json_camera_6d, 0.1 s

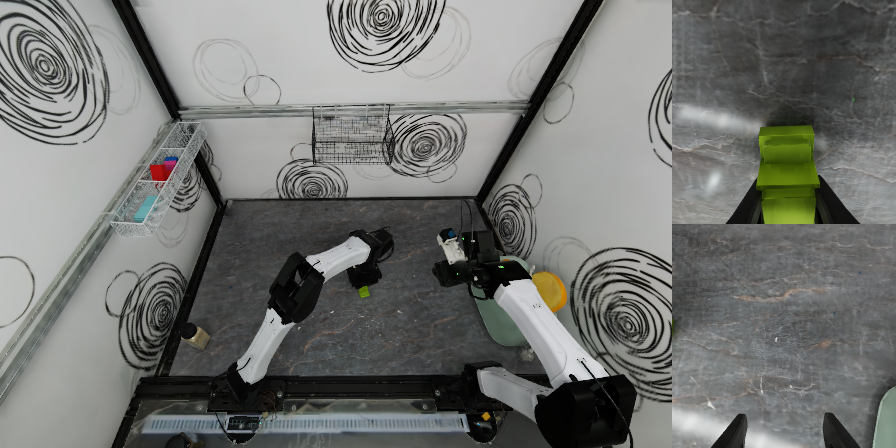R 316 134 813, -14 11 98, 96 -21 16, 50. L 90 209 939, 2 64 77, 95 -24 18, 30. Camera 885, -1 -64 -77
{"right": {"position": [0.316, 0.134, 0.813], "rotation": [-0.229, -0.970, 0.079, 0.964, -0.214, 0.159], "gripper": 0.050}, "left": {"position": [0.090, 0.209, 0.939], "rotation": [-0.302, -0.729, 0.614, 0.953, -0.244, 0.179], "gripper": 0.030}}

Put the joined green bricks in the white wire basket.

{"right": {"position": [0.316, 0.134, 0.813], "rotation": [-0.229, -0.970, 0.078, 0.964, -0.214, 0.158], "gripper": 0.051}, "left": {"position": [0.090, 0.207, 0.936], "rotation": [-0.300, -0.730, 0.614, 0.954, -0.242, 0.178], "gripper": 0.000}}
